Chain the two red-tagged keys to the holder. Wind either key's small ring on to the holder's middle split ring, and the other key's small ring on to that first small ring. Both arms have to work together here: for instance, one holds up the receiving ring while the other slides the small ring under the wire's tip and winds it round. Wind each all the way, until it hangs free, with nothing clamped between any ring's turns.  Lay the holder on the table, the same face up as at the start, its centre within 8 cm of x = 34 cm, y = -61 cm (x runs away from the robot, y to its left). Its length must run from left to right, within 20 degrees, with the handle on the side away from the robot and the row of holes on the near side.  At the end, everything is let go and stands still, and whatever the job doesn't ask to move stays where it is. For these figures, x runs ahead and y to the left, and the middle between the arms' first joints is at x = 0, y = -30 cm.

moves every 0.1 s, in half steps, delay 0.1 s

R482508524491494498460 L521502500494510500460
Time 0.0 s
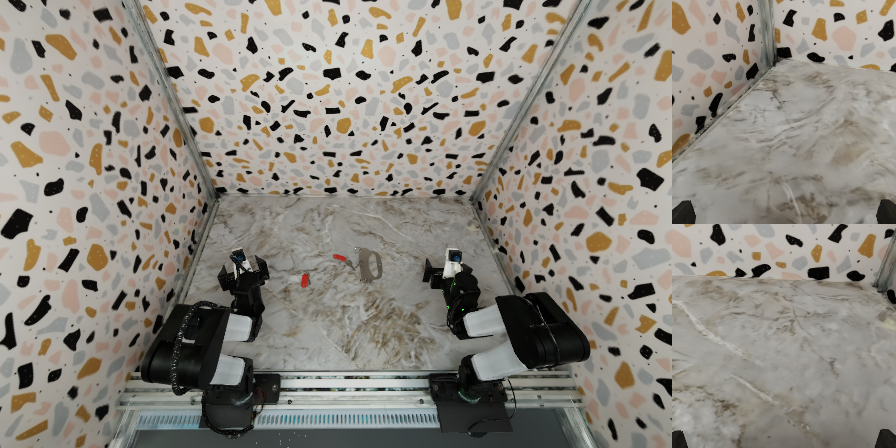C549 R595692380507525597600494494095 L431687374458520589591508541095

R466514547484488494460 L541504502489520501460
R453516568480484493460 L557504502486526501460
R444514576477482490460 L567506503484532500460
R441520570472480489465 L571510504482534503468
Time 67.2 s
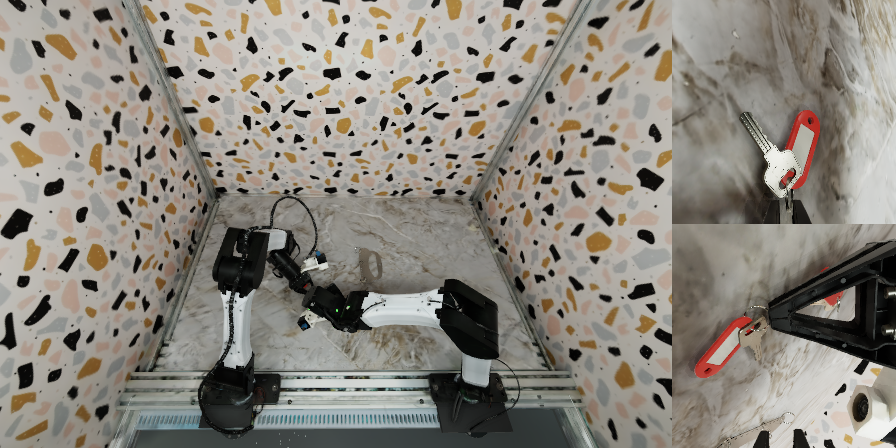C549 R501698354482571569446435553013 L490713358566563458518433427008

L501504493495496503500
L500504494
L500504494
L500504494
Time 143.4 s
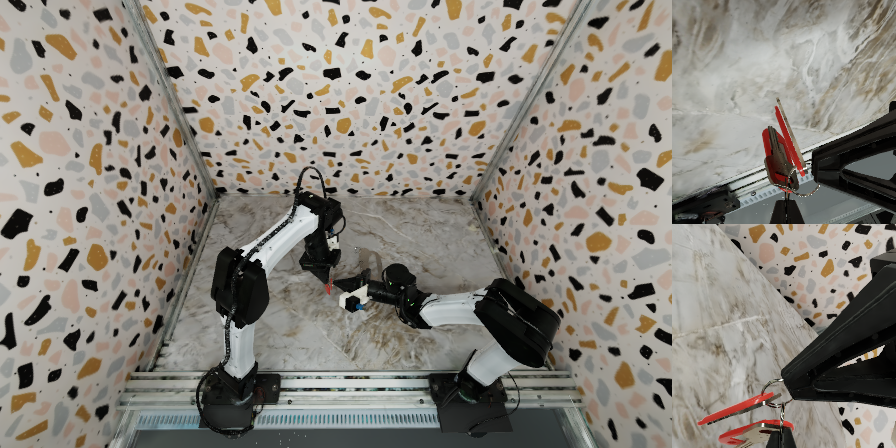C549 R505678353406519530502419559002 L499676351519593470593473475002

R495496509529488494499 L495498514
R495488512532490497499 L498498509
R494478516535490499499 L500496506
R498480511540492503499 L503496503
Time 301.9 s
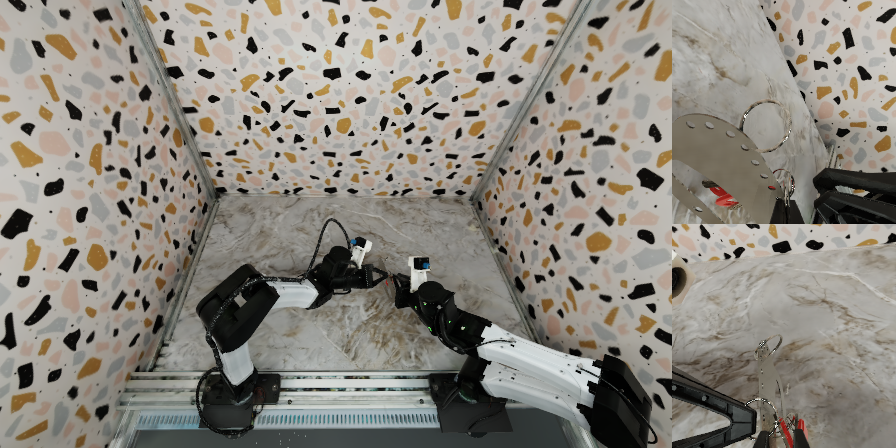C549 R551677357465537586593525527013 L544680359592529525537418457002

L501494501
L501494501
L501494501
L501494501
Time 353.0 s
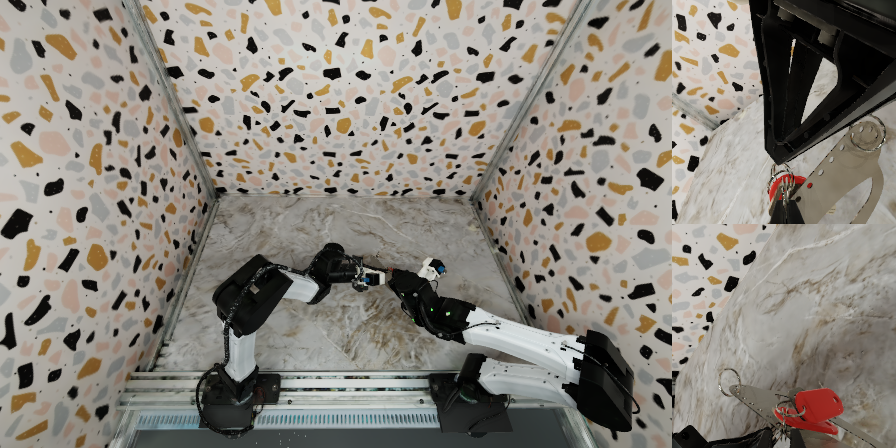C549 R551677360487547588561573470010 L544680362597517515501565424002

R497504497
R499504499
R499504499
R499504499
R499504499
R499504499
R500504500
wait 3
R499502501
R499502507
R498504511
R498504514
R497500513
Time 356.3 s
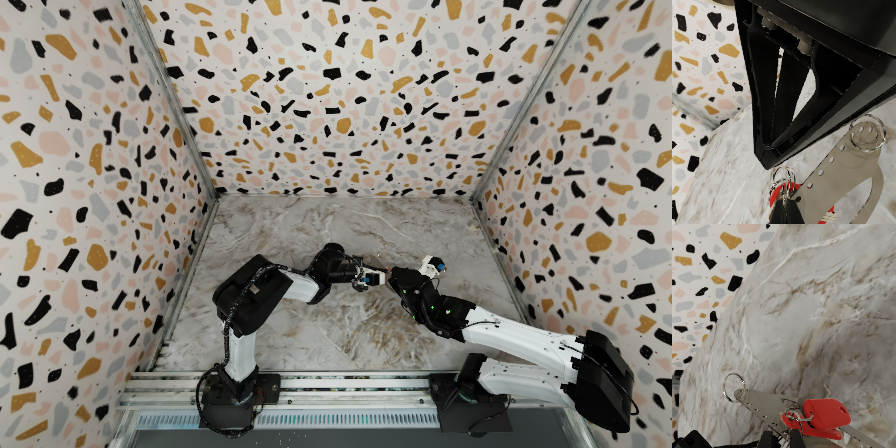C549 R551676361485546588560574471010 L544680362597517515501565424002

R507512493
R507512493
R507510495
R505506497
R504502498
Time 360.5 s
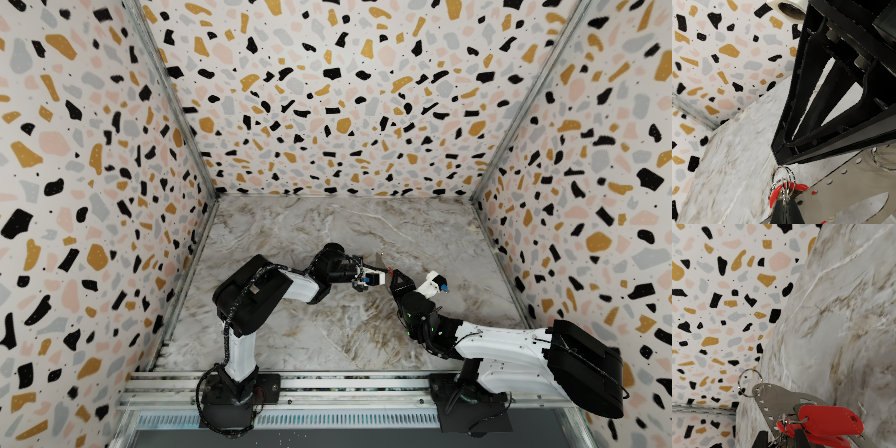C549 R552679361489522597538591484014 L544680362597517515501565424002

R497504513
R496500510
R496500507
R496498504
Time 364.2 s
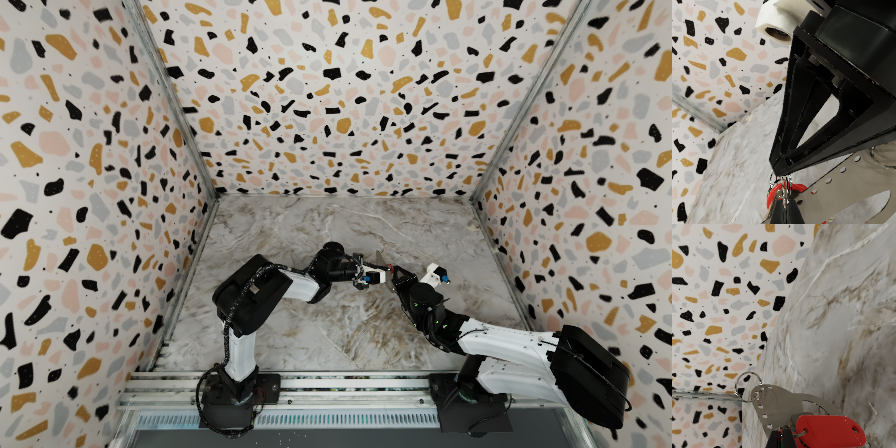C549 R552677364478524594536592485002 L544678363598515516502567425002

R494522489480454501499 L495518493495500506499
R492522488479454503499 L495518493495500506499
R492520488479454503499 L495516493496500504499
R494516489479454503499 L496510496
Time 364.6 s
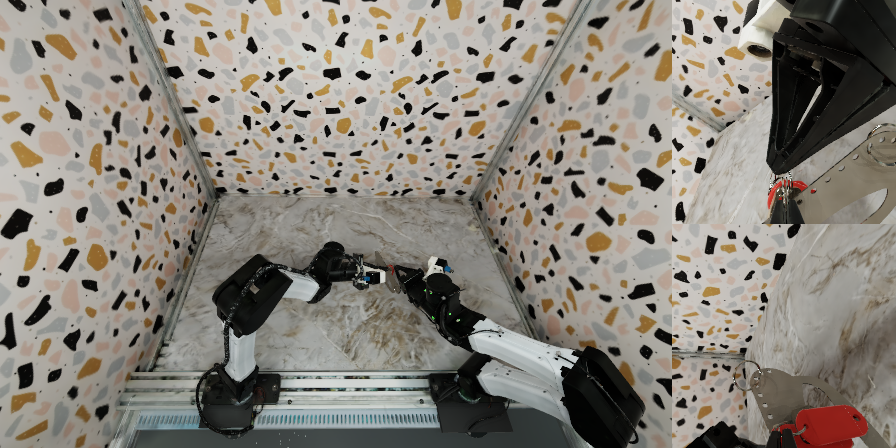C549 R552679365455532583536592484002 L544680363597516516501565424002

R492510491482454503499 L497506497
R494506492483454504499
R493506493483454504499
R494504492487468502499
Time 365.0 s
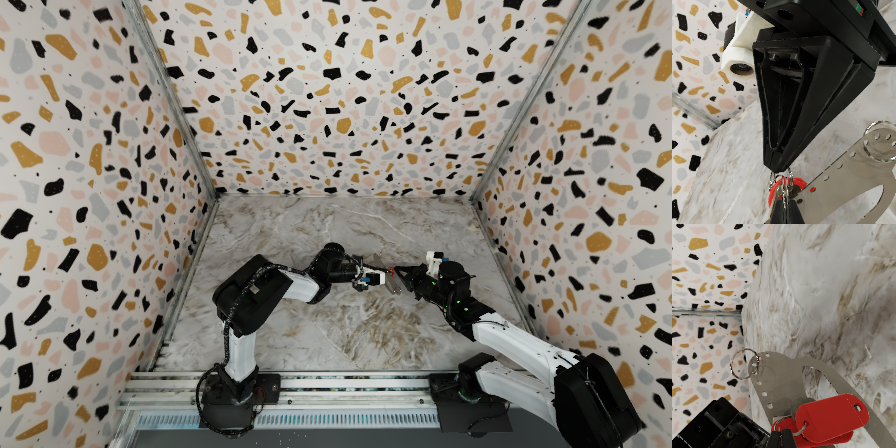C549 R552680364439537570536592483002 L544680362597517516501565424002

R494502492494480500499
R497500492499492499499
R498498496 L501494501
L501492501
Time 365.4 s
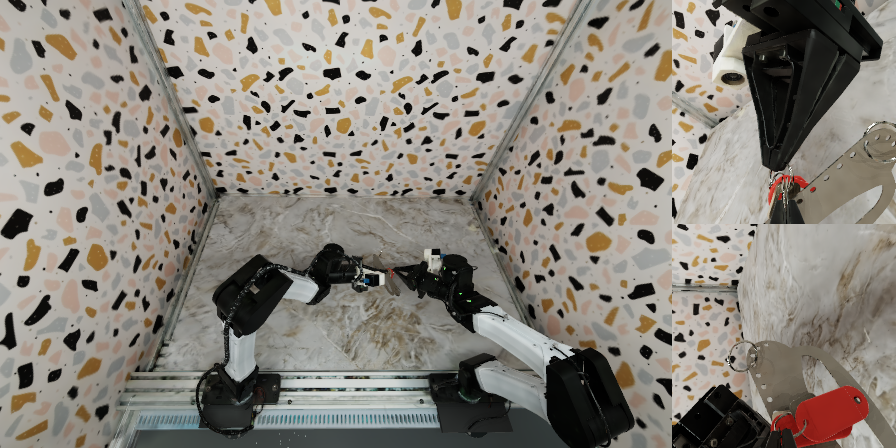C549 R551680364432539562537591483002 L544681362597518515500565424002

L503492503
L502492504
L500492503
L500492503
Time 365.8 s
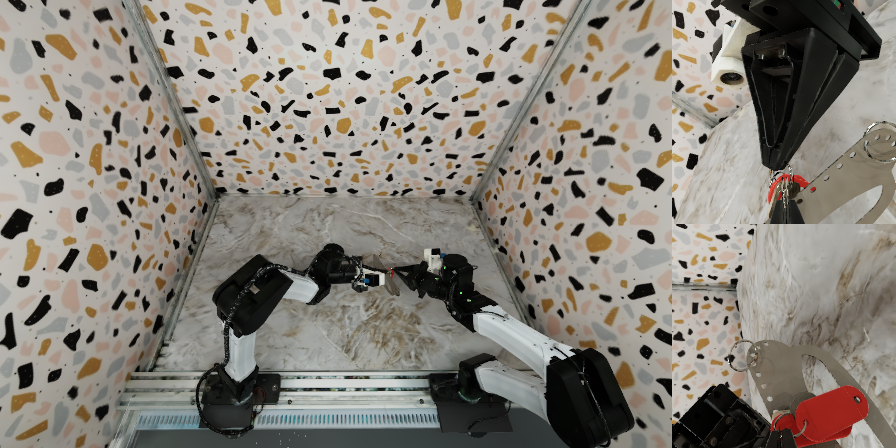C549 R551680364432540562537591483002 L544681362597518515500565424002

L501492501
L501492501
L501492501
L500492503
L500492503
L500494503
L501494501
L501494501
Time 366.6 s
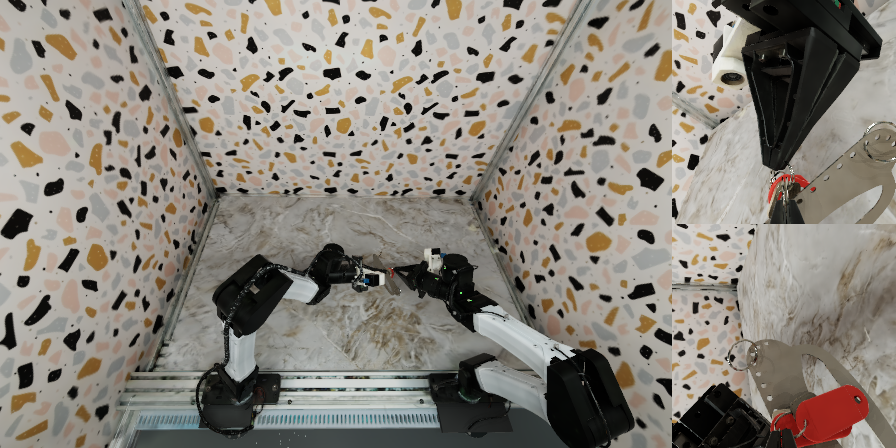C549 R552680364432539562537591483002 L544681362597517516501565424002

L501496501
L500496503
L500496503
L501496501
L501496501
L501496501
L500496503
L500496503
R499500499495486503499 L501496501
R499502501490474505499 L501496501
R496504502486464507499
R493508499483458507499
R493510493483456507499 L500506497
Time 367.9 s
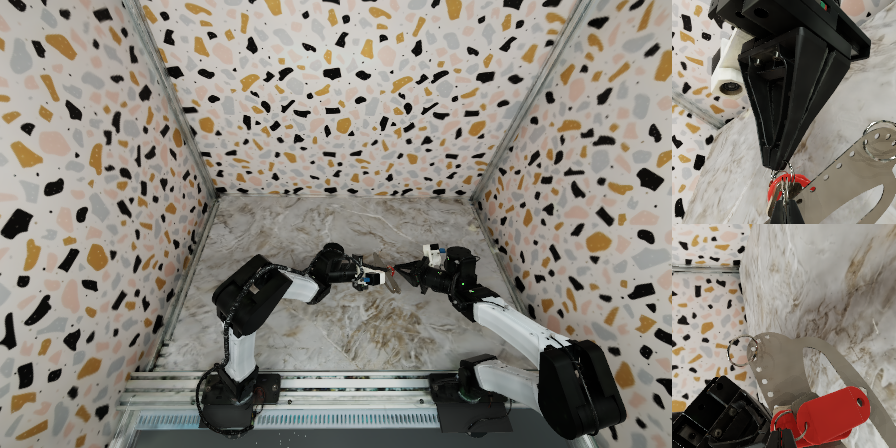C549 R552679365424539552536592483002 L544680363597516517502566425002

R492510491483456507499 L500506494
R494510489483456507499 L500506494
R495510488483454507499 L500508494
R496510486488466505499 L498508496
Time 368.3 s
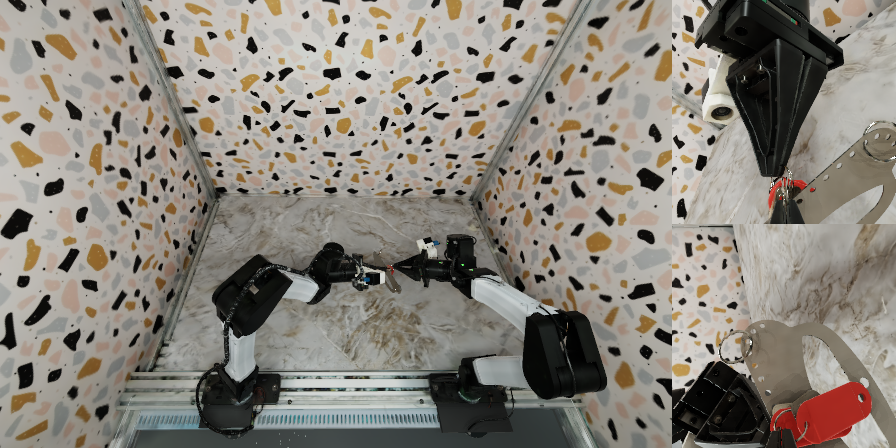C549 R551679367414540532536591482002 L544679363597516517502566425002

R496508483493478505499 L498508496
R500508482497490503499 L500510494
R499508483495494503499 L500510494
R499508486495496503499 L499508499
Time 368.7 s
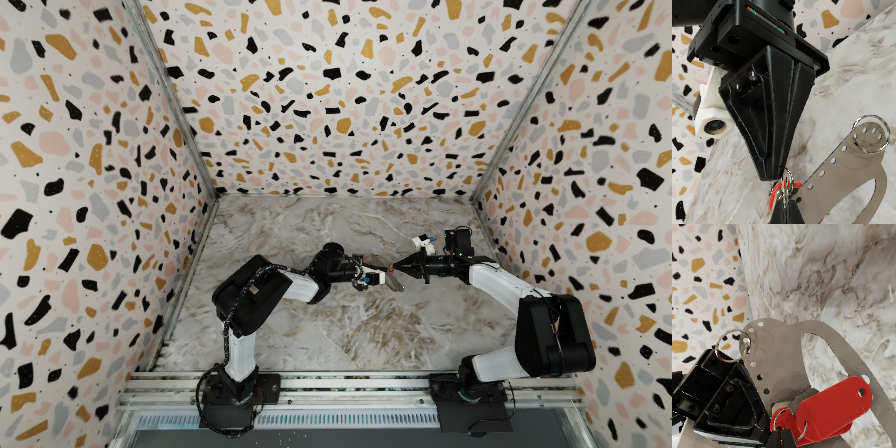C549 R551679366411540523537592484002 L544679362597516516502566425002

R498508487495496503499 L497508500
R499506489495496503499 L499508501
R498506490495498503499 L500508500
R498506493495498503499 L499506501
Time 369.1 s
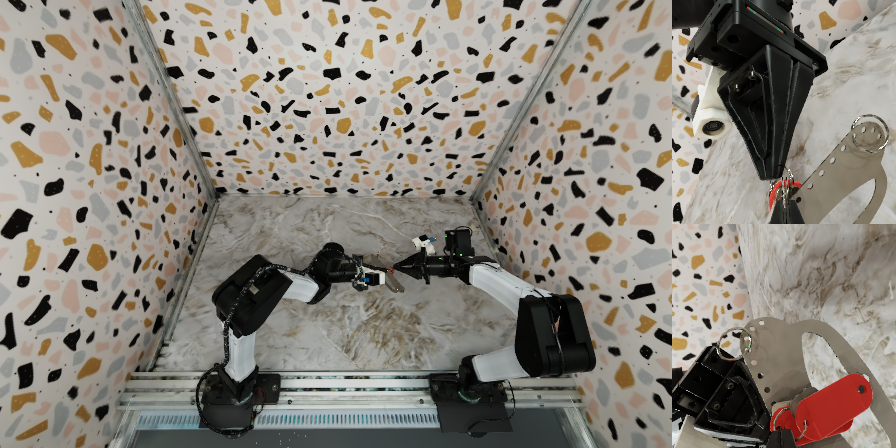C549 R551679366411540522537592485002 L544679362598516515501566425002

R498506493 L497506503
R498506493 L497506503
R497506495 L499506501
R498506496 L499506501
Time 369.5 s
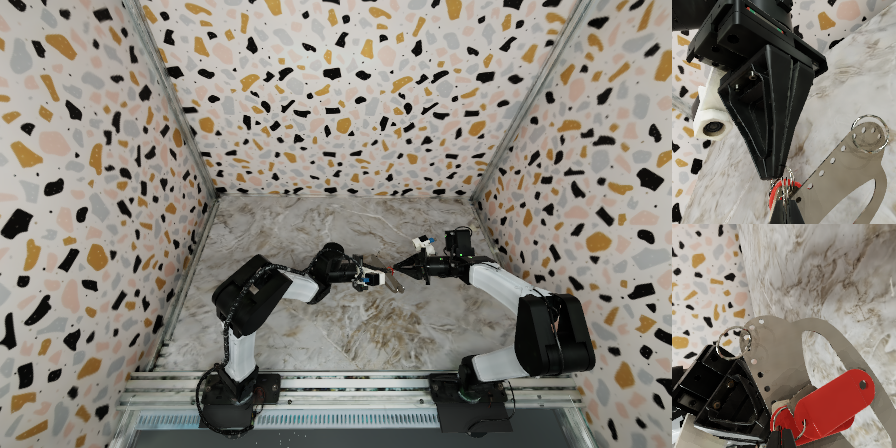C549 R551679365410539521536592484002 L544680362598516515501566424002

R498504496 L499504501
hold
hold
hold
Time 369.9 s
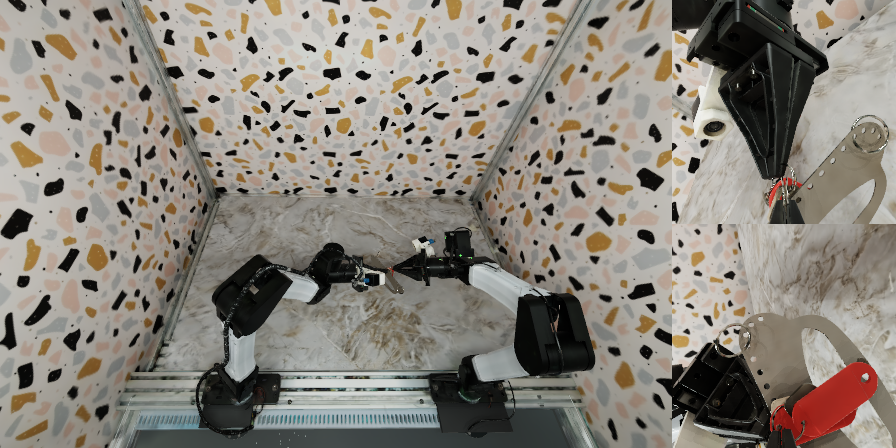C549 R551680365410539520536592483002 L544680362597517515500565424002

hold
hold
R499500501496488502499
R497500503492476503499
R497498503488464505499
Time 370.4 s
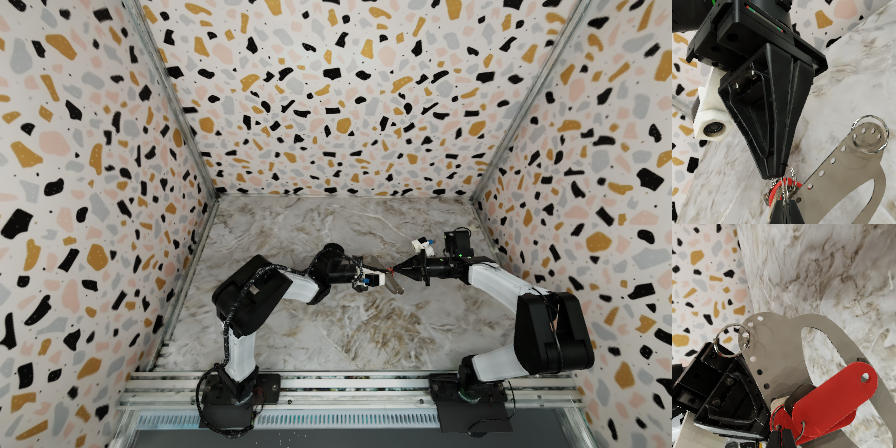C549 R551681365409538516535592481002 L544681362597517515500565424002

R499496499488460505499 L501496501
R499494489488458505499 L503496497
R500492484488458508499 L502496494500506497499
R503492481493468505499 L504496493500506497499
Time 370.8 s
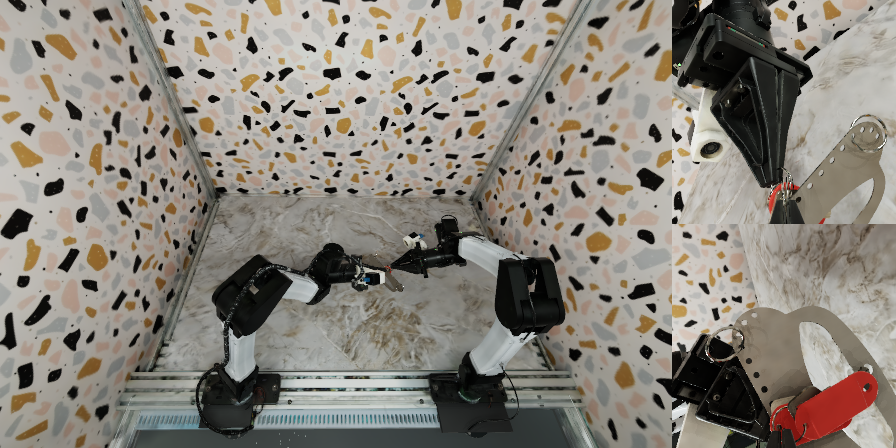C549 R549681368407536494536591481002 L543681363597518519503565424002

R506490478496480502499 L504496493500508497499
R507490477499490499499 L504496490501508499499
R507492483 L502496494
R506494490 L501498501
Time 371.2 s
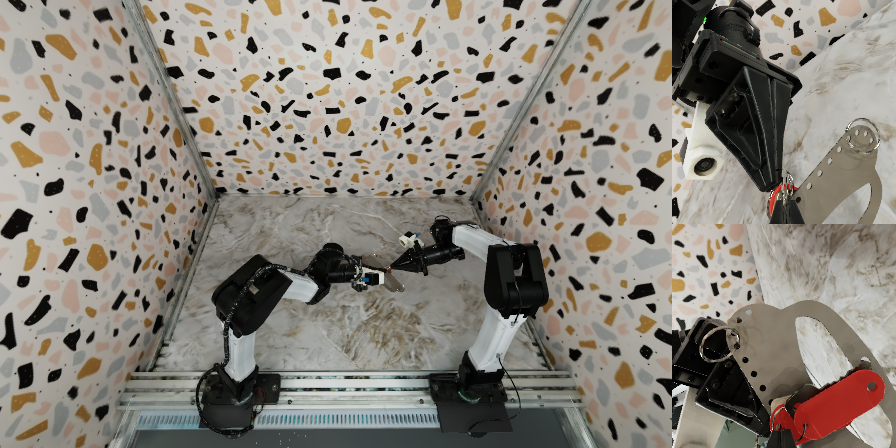C549 R549681367407533487535592483002 L543680362597517515501565424002

R505494494 L502498504
R504496496 L500500506
R503498497 L500502506
R503502497 L500504506
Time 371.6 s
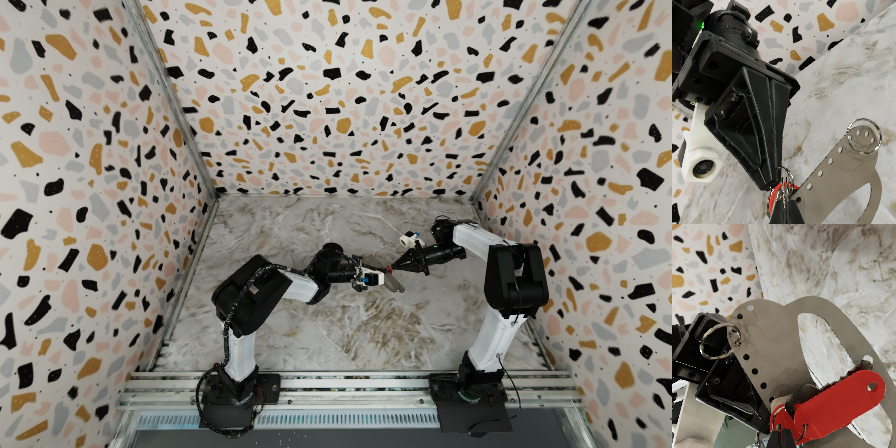C549 R550680366407533486535592484002 L544680362598516514501565424002

L500504506
L500504506
L500506506
L500506503
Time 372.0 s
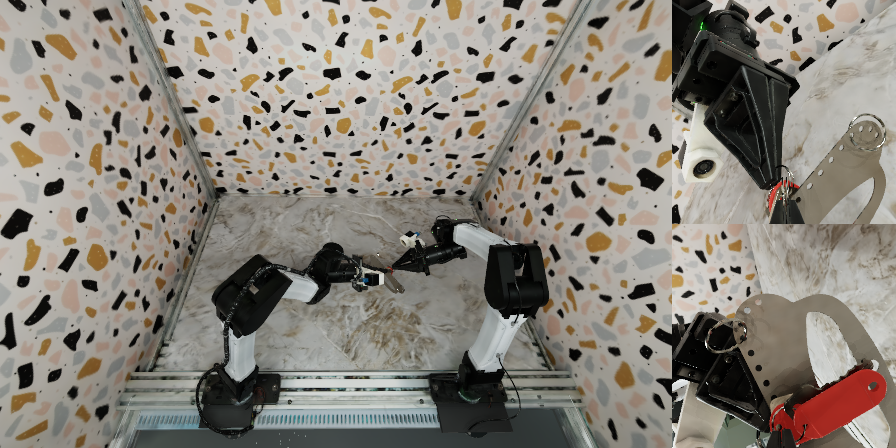C549 R550680366407534486536592484002 L544679362598516514500565424002

L499504504
L499504504
L499504504
hold
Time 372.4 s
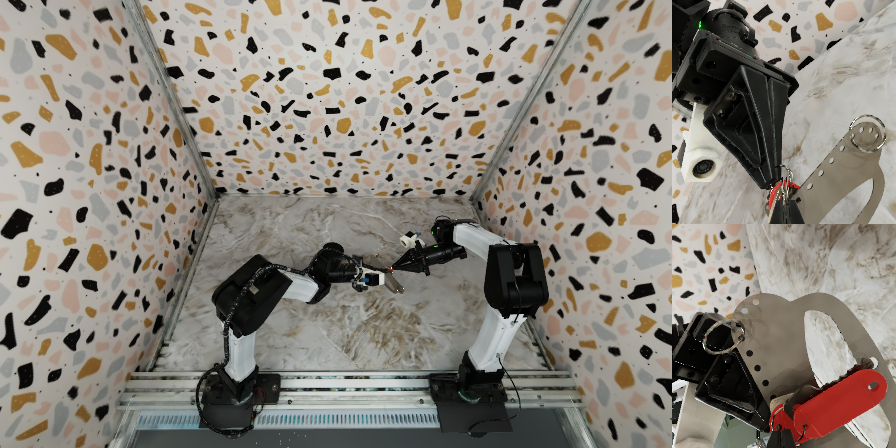C549 R550680366407534486536592483002 L544680361598517514500565424002

hold
hold
hold
hold
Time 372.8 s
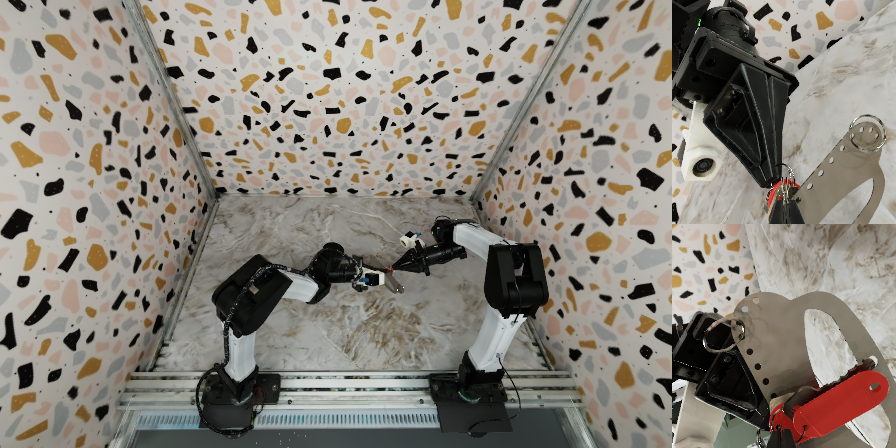C549 R550680366407534486536592483002 L544680362598517514500565424002

hold
hold
hold
R499498499500500500514
R499498499500500500513
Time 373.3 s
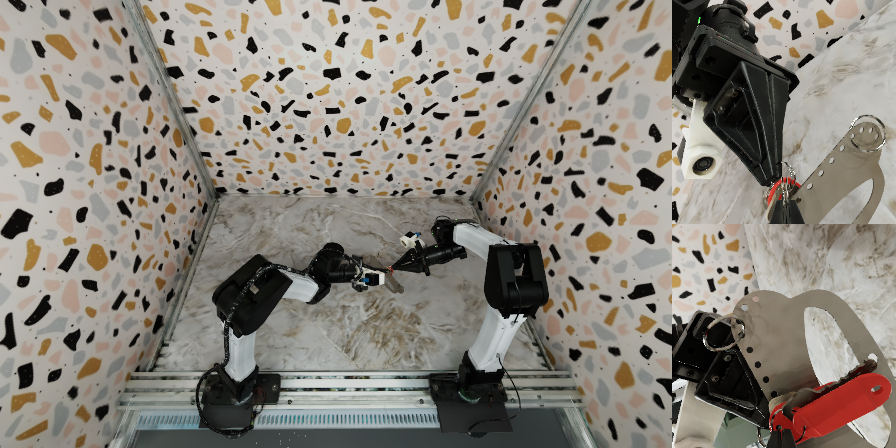C549 R550680366407534486537592483003 L544680362597517515500565424002

R499498499501500501510
R499500501 L502494494
L501494493
L502494494
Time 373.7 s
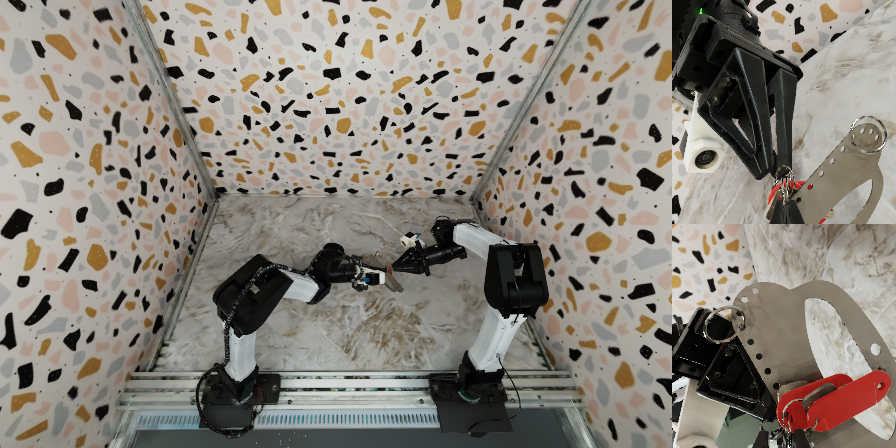C549 R550680366407534486537591483013 L544681363597518517501565424002

R504498501 L501492496
R509496502 L501494496
R511494502 L501494496
R516492503 L501494496
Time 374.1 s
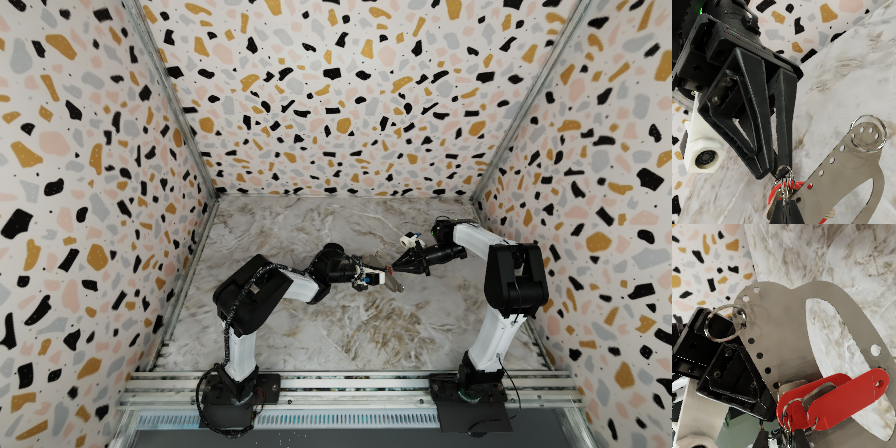C549 R551680365407534486537591482013 L544681363597518517501565424002

R512494505 L501494496
R509496505 L500494497
R504498504 L500496497
R504500504 L500496500
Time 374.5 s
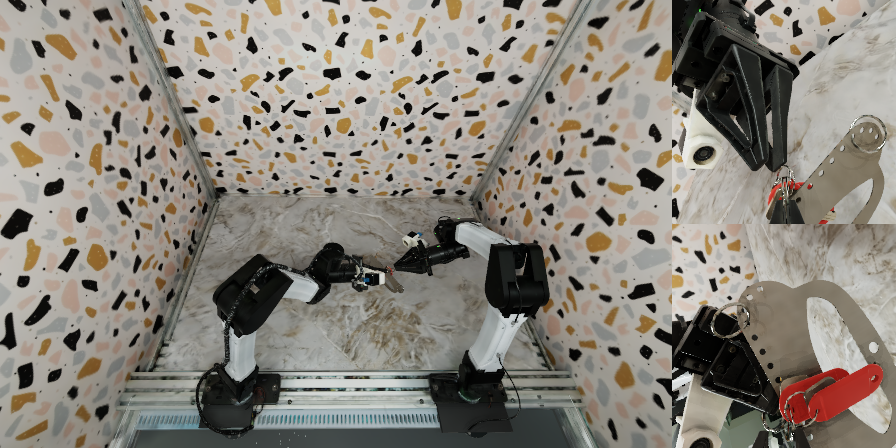C549 R552679365407534486536592482013 L544681362597517516501565424002

R503500505 L500496500
R503500505 L500496500
R503500505 L500496500
R501500501
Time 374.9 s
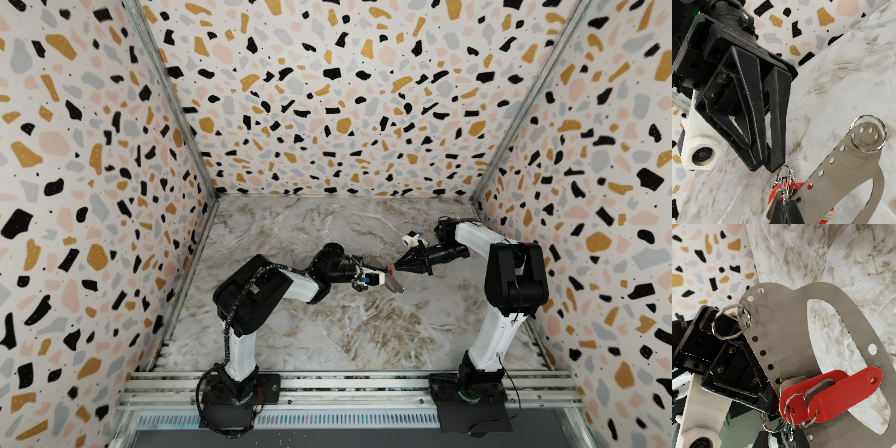C549 R552679366407534486536592483013 L544681362597517515500565424002

hold
hold
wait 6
R501500499501516496500
R503498497505530494500
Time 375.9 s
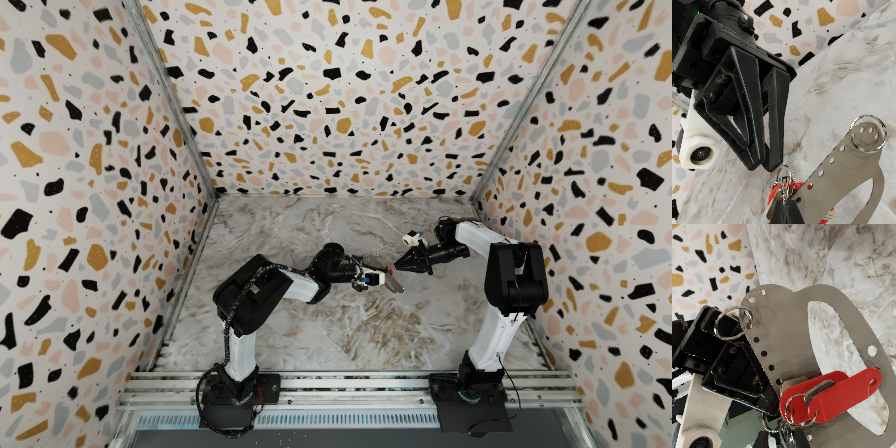C549 R552680366407534486536592483013 L544681362597517515500565424002

R504494496511542491500
R504482511519548488500
R503482527522552487500
R504488535519554488500
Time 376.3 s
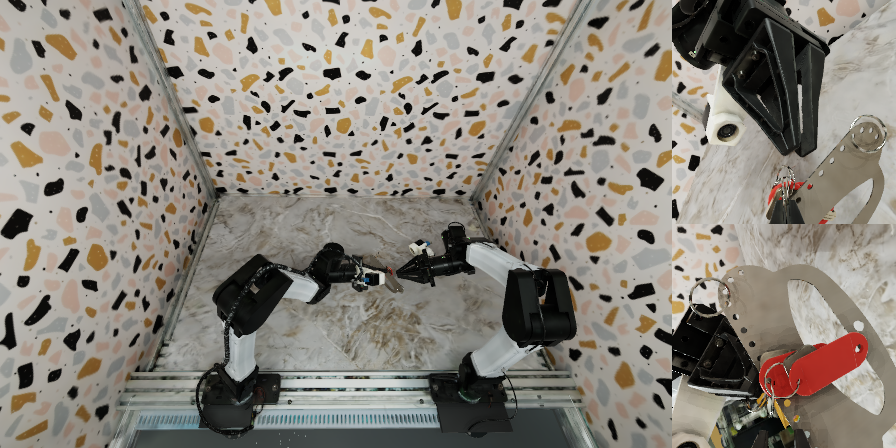C549 R553680360408539506537590477013 L544681362597517515501565424002

R502490537519554488500
R501486535521554489500
R501482535523556489500
R502478534525558490500
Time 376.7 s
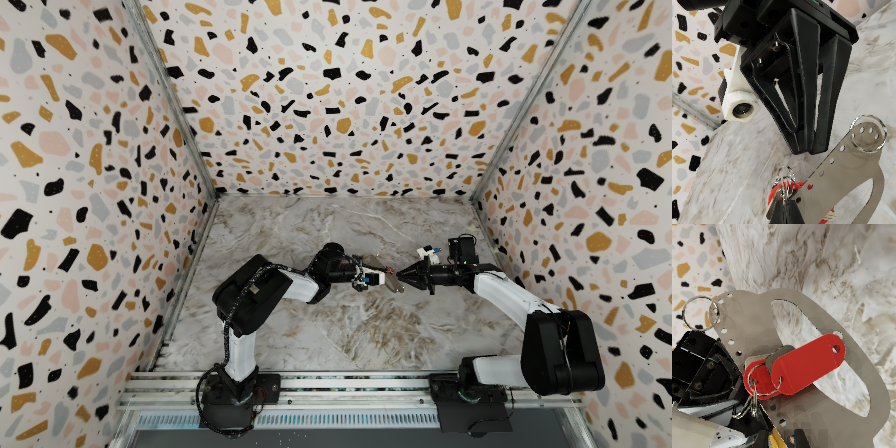C549 R553682359416546527539588471013 L544680362597517515501565424002

R504474535525560490500
R508472536526562491500
R509470538526564491500
R511470536528564493500
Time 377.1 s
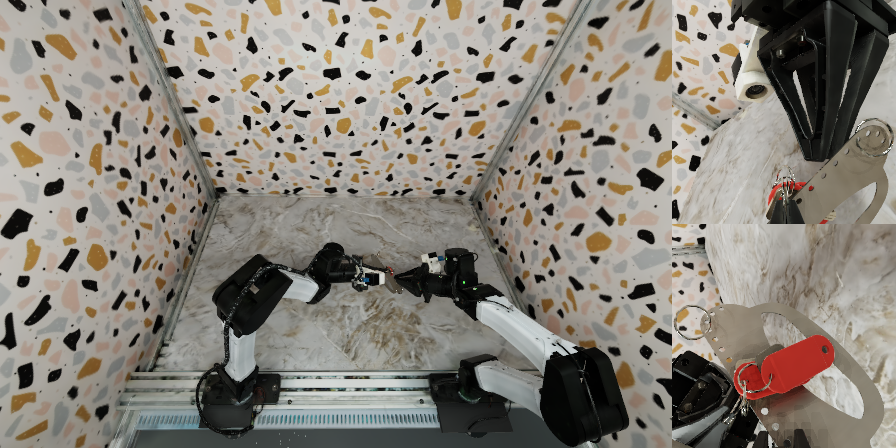C549 R552683357426551545540586468013 L544680362597517515501565424002

R514468536529566494500
R516466536529568494500
R518462537531570495500
R519458538532570497500
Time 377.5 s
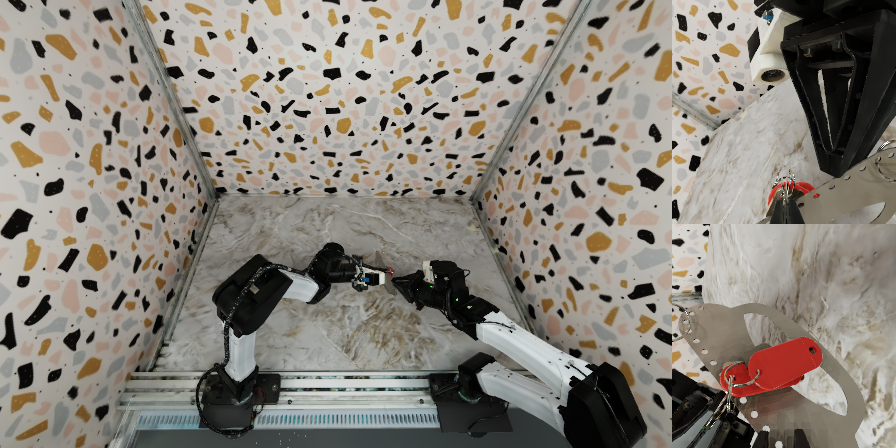C549 R550685356445555563542583464013 L544680362597517515501565424002

R522458538534572498500
R526456537535574499500
R525458535534574501500
R526454534536574502500
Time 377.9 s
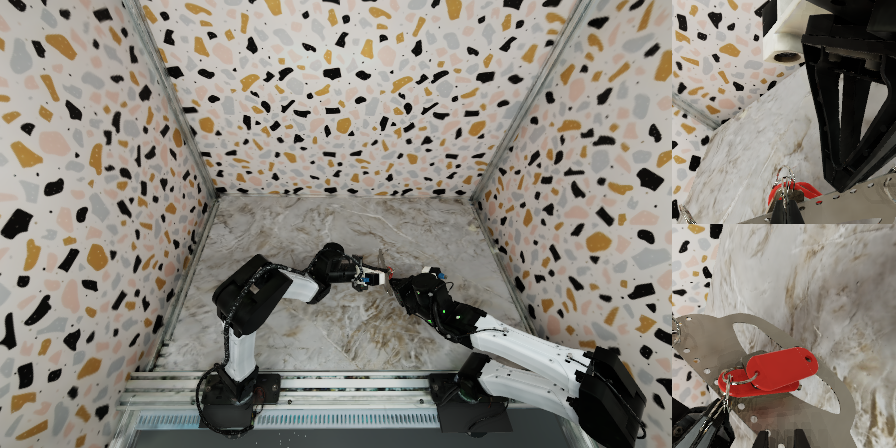C549 R549686356465554576543582462013 L544680362597517515501565424002

R523446534533560508500
R521434534531544517500
R516432530527532521500
R507436525524522521500
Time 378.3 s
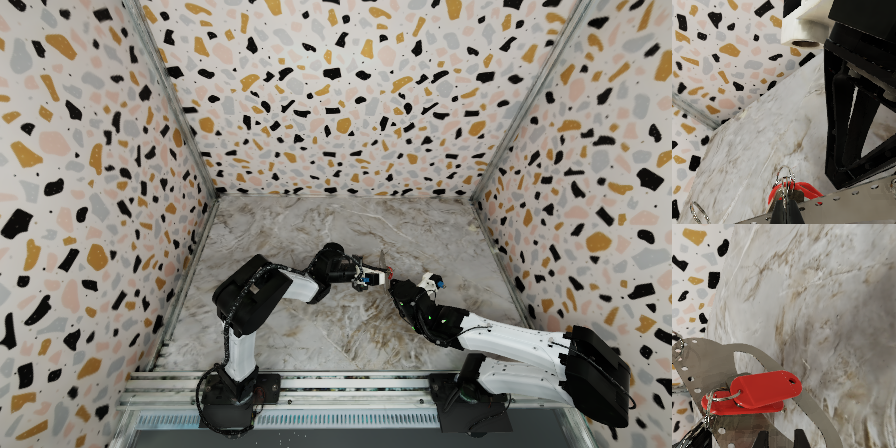C549 R551687357484551585541581459013 L544680362597517515501565424002

R501442523522518520500
R500444521521514519500
R500450518518512516500
R499462513515508513500
